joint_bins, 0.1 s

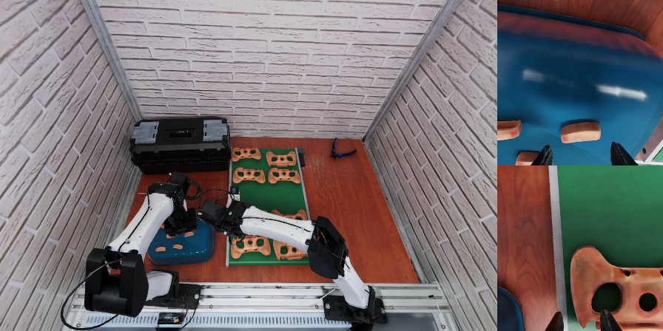R joints 69 129 111 -59 30 65, 254 118 91, 52 0 -85, 1 -100 1, 28. L joints -3 73 53 -71 6 -23, 187 274 100, -5 -10 -99, 33 -94 8, 41. Camera -110 72 900, 60 1 -80, 6 -100 4

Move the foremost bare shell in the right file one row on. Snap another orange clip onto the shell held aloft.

128 129 128 129 128 128 81 128 128 127 129 128 128 111
